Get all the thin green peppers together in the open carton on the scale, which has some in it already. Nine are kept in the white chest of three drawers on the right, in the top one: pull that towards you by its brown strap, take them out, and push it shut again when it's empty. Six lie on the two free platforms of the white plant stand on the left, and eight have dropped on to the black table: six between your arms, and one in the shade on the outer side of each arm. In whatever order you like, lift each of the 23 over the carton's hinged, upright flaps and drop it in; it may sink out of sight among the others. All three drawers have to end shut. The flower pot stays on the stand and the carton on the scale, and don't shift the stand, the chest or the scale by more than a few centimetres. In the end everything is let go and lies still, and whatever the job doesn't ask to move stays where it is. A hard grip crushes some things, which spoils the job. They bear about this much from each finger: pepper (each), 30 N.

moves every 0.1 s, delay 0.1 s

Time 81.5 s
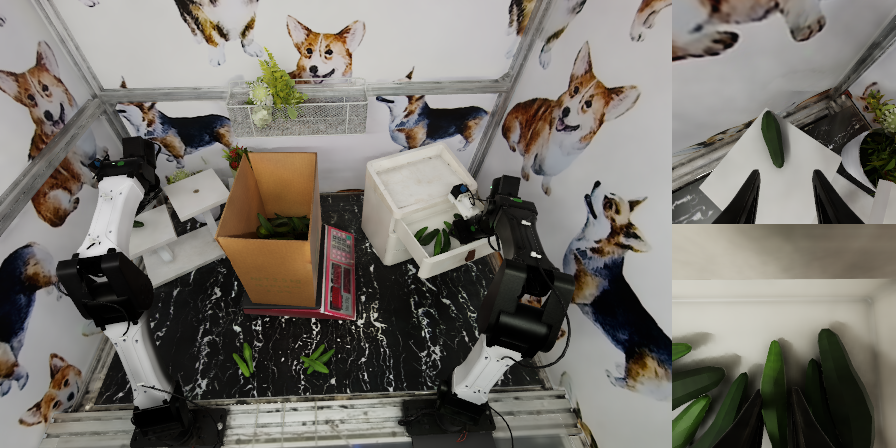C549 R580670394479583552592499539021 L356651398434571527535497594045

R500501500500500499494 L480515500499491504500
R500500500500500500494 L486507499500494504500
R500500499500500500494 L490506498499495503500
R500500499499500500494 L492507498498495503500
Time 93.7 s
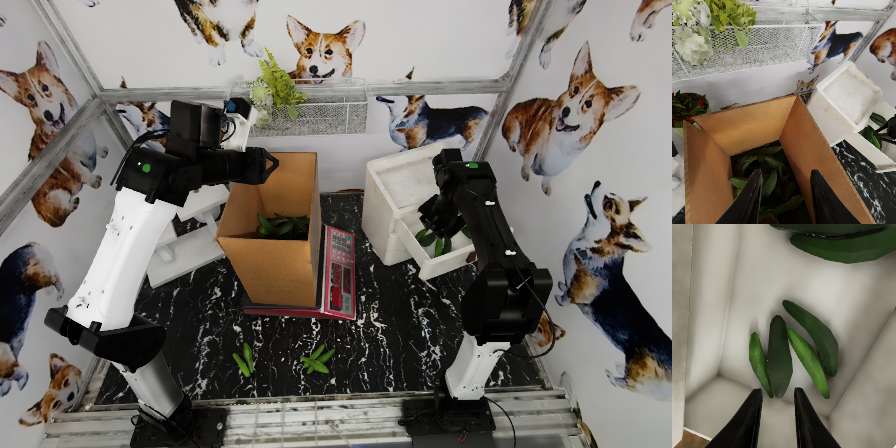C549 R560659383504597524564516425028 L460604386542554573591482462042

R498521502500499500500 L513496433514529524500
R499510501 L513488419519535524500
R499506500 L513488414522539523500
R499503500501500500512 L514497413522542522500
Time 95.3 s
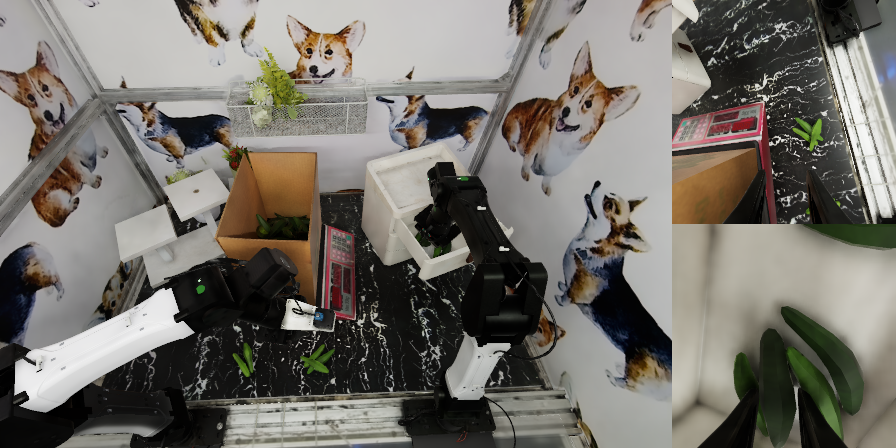C549 R559668385504597525564517425032 L483656318549586515484526405035

R500504497498500500494 L513574490500513510500
R500502496498500500494 L509566490501512508500
R500501496498500500494 L506558490501510507500
R500501497498500500494 L502544491500507506500
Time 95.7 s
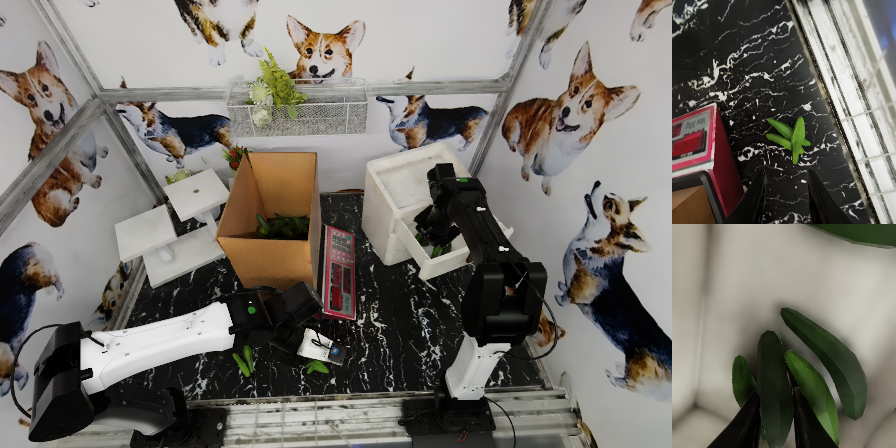C549 R559669385504597526564517425025 L485683313536593506467518407035

R500501497498500500494 L499534491499506505500
R499501497499500500495 L498520495500504503500
R499501498499500501507 L497511497
L498505498
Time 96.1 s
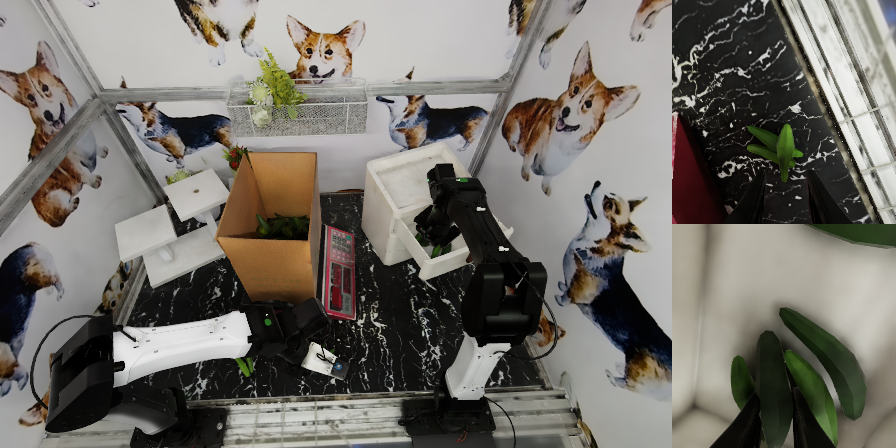C549 R560669385504597525564517425024 L485691311533594504463516409035

L497505498
L496505498
L495505497
L496504498
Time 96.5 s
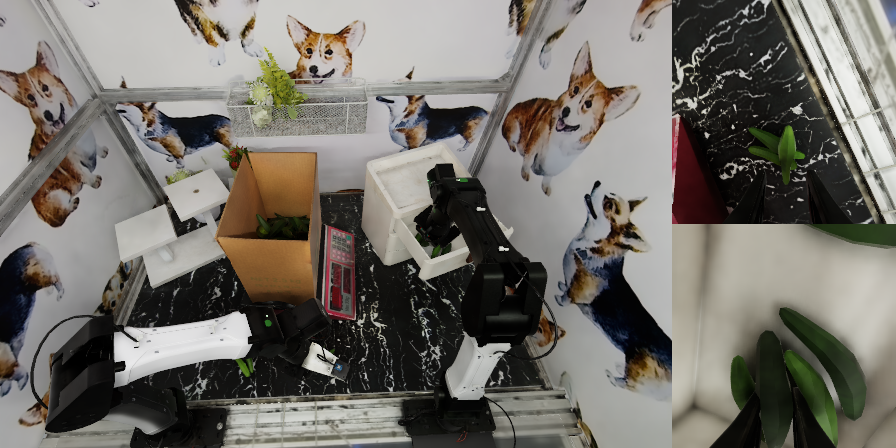C549 R560669385504597525564517425024 L485691311533594504462517409035

L497503498
L498501499
hold
hold
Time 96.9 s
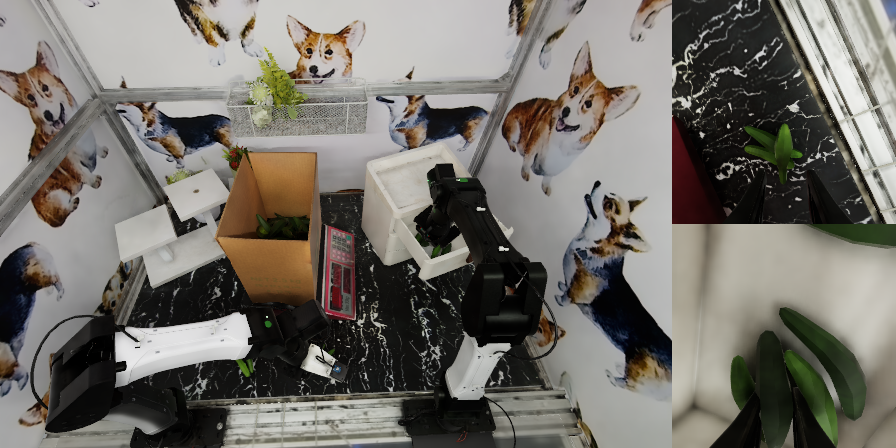C549 R560669385504597525564517425024 L484692311532595504462517409035

hold
R501491498501499501500 L505508505501504498500
R502481497502498501500 L511516510502508495500
R503460499509496500500 L513530511501507496500
R505439503515494499500 L513538511500504497500
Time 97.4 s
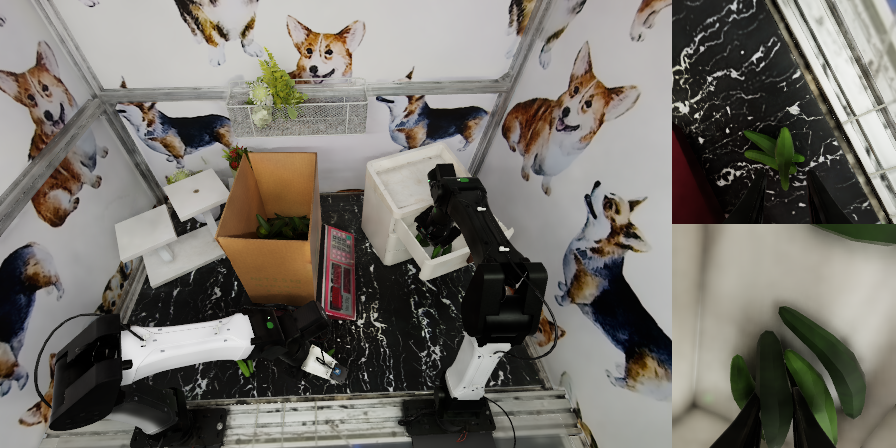C549 R559668383503597523564516425024 L485695312533594503458518411035

R494416509525487496500 L509532506499502498500
R483399514533480494500 L505523503499501499500
R464400513535471493500 L505510502
R448407512535464491500 L504505502
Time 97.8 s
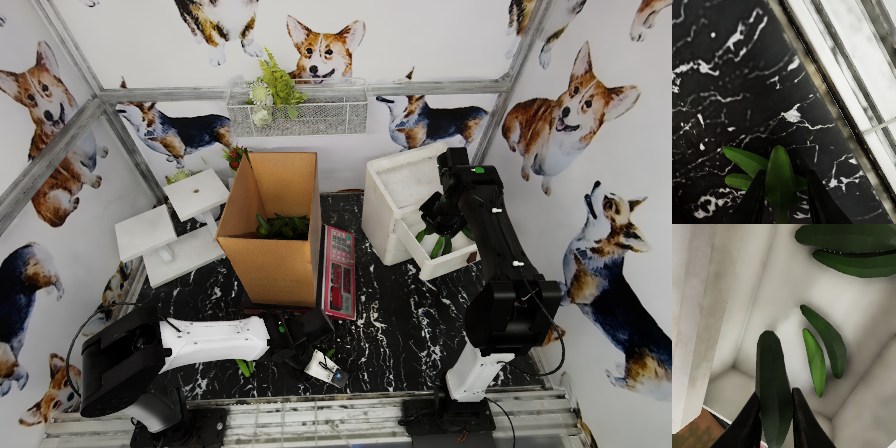C549 R558650383500592538572526436024 L485706312531595501455516412035

R436418512533461490500 L503503501499500498495
R432421513534460490500 L502502501498500499495
R431419513537461491500 L502501501498500499494
R430416512539463492500 L502501501498500499494
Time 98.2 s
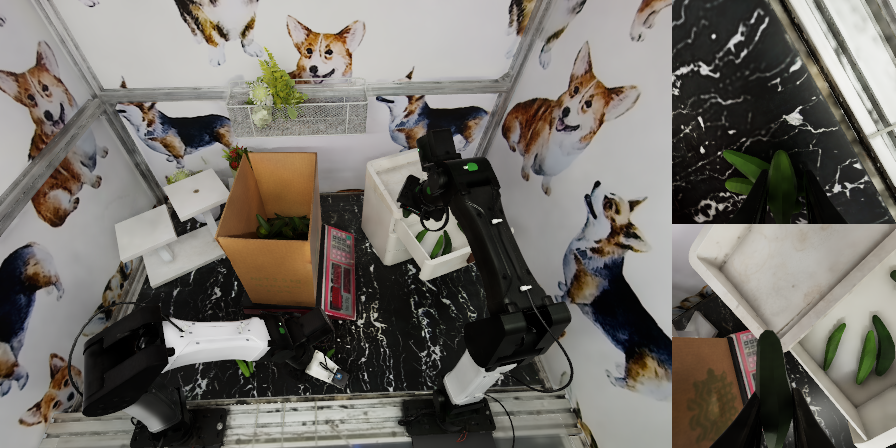C549 R538632384486582556592532476024 L486707313532595502455517412030

R429413509541464494500 L502501501498499499494
R428410507543466495500 L501501500499499500494
R427413506543468496500 L501500500499500500494
R425416505543469496500 L500500499499500501494
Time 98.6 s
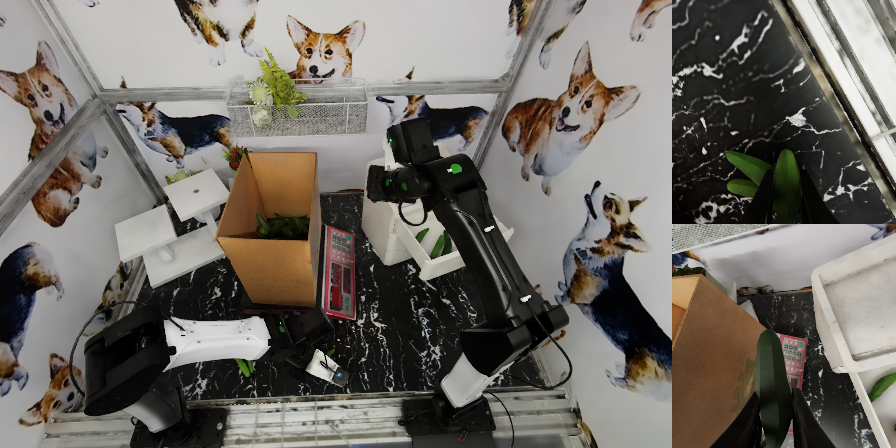C549 R515616383466566567594527521024 L486707313533594501455517412021

R423424506542471496500 L500500499499500501494
R422431506541473495500 L499500499499500501494
R421448504537475493500 L499500499500500501494
R422459503535477491500 L499500499500500501495
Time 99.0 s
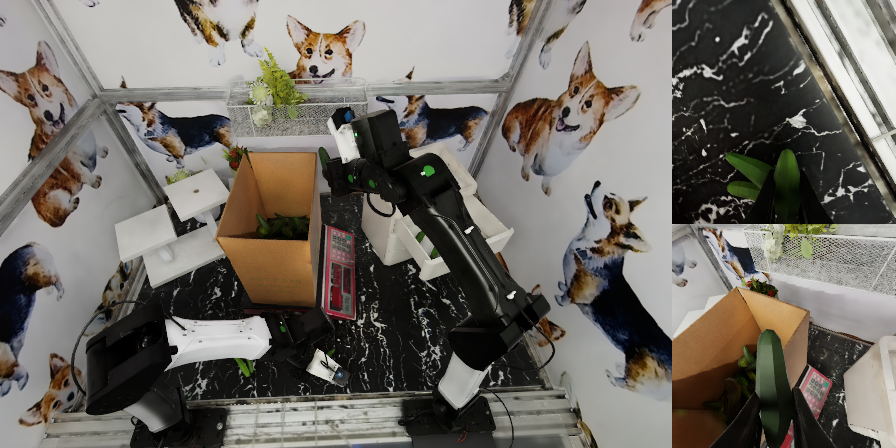C549 R491604381446549569582511557024 L487707313533594501455516412018

R432474503530481490500 L499500500500500501507
R442483504526485491500
R459484505521490495500
R469480505517493499500
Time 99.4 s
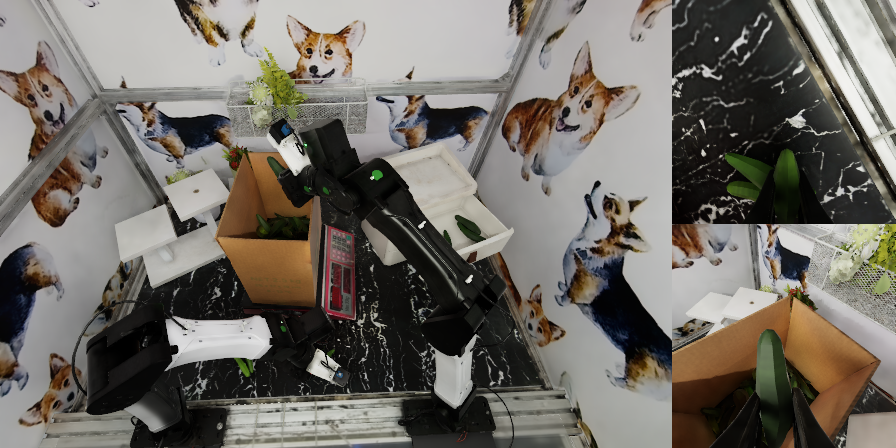C549 R469608379437547562565489575024 L487707313532595500455516412017

R482470505515497504500
R490463505514499507500
R495462504513501508500
R496462504512501508500
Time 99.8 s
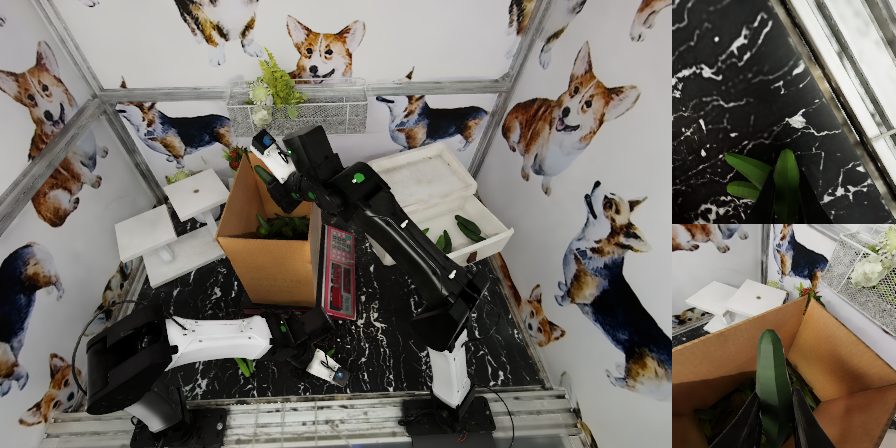C549 R463612380436549560560483578024 L487707313532595500455516412017

R496462504512501508500
R495463503512501508500
R495469503510500508500
R496478503507500506500
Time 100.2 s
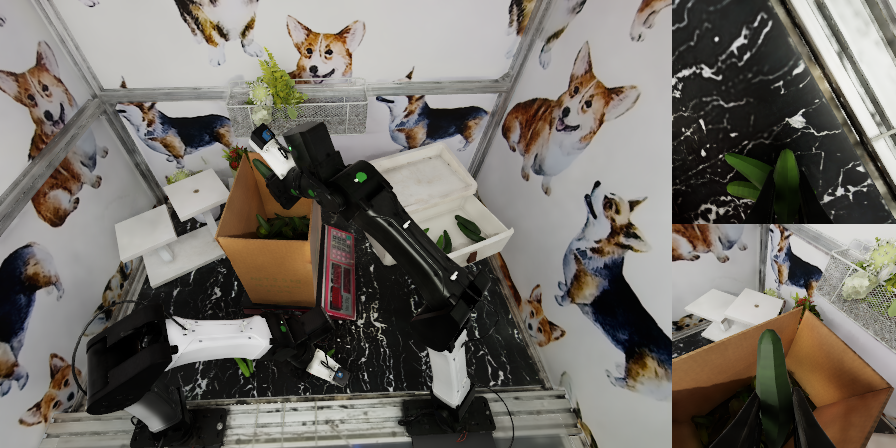C549 R463606380435543563561480577024 L487707313532595500455516412017

R499484503505500505500
R500488501503501503500
R501493500
R502496499
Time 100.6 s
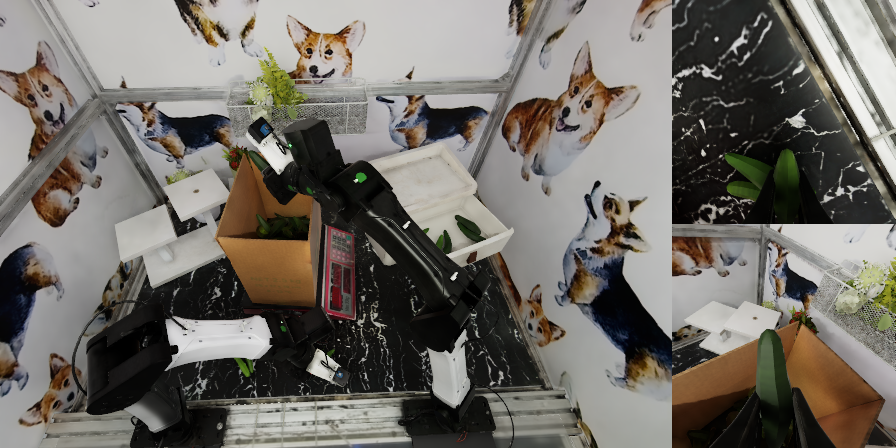C549 R462603381434537565562479575024 L487707313532595500455516412017

hold
hold
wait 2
R501500499500500500518 L490490496498499503500
R501500499500499500518 L480480492495498507500
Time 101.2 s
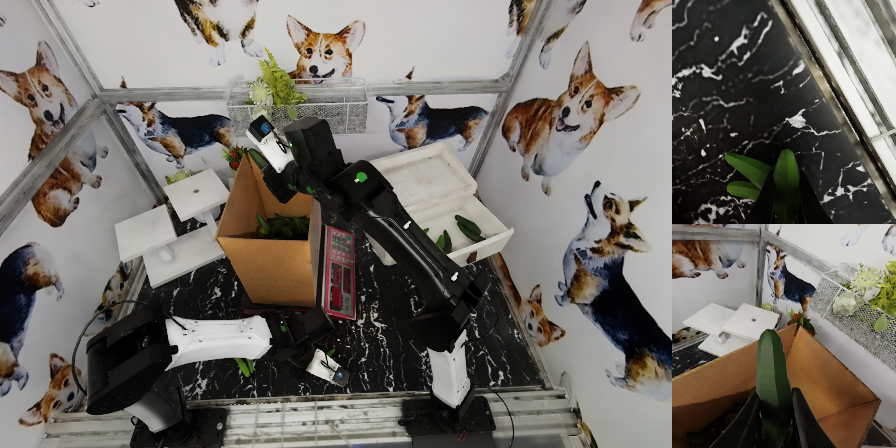C549 R462602381434537565563479575027 L487707313532595500455516412017

R514504497492503503511 L477456494496494505500
R527509496484506505500 L479434499497491501500
R551512497476513509500 L486415509501487494500
R569514498470519511500 L489408514502484491500
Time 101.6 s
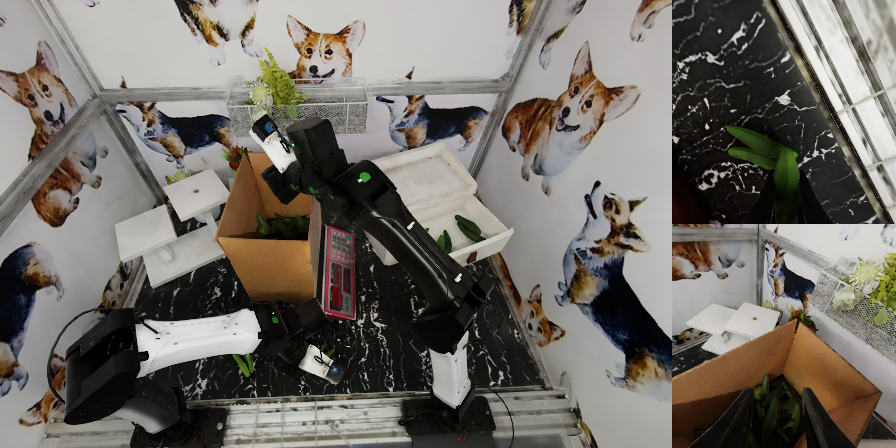C549 R465602380435539565565485574041 L482694312528596499458511410017

R583521499468524512500 L488410515503482488500
R586526497467526512500 L487412515504482487500
R583540494466527510500 L486412516506482484500
R579548494466528508500 L486410517507482482500
